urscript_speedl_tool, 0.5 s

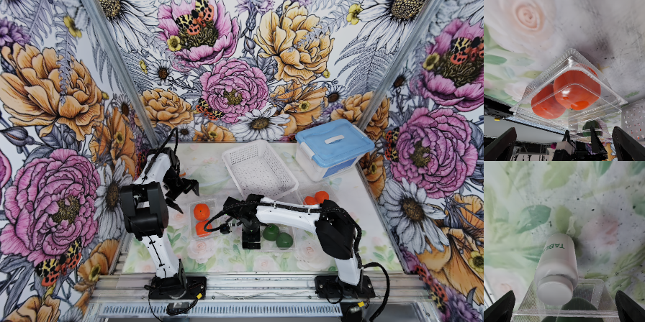R 37 831 295, 2 100 -1, 0 1 100, 94. L -219 769 411, 36 90 -25, 57 0 82, 94. Camera 891, 0 77 64, 100 0 0

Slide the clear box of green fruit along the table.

speedl(in_tool([-0.078, -0.012, -0.001, 0.01, 0.00, 0.14]), a=5) # right
rq_move(0) # right
speedl(in_tool([0.036, 0.032, 0.046, 0.03, -0.04, -0.04]), a=5) # left
rq_move(0) # left
